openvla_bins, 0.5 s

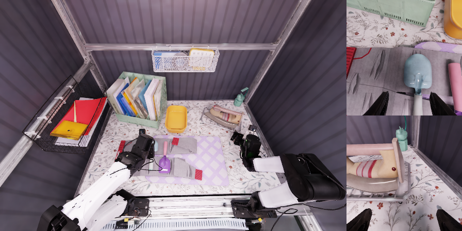R 438 117 809, 31 -46 83, 94 30 -18, 87. L -154 183 726, -5 0 100, 100 -5 5, 56. Camera 798, 0 -63 -78

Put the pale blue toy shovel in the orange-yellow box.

128 128 128 128 128 128 255 143 145 114 105 137 134 161
